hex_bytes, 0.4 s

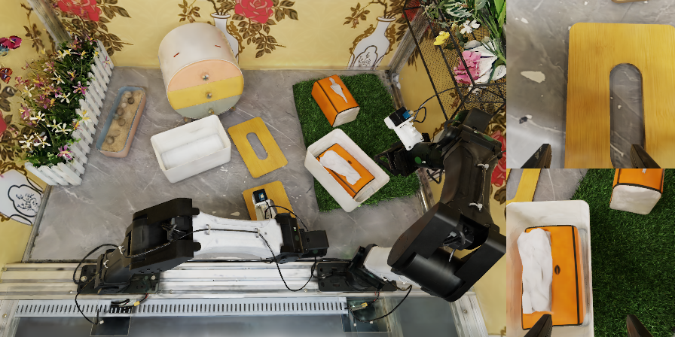R 358 664 391, -35 78 51, 83 1 56, 61. L 45 800 238, -15 83 53, 95 -3 31, 61. Camera 846, 2 89 46, 100 -2 0

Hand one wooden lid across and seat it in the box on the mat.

80080080080080080057B7B87FD87A8147F37DC597
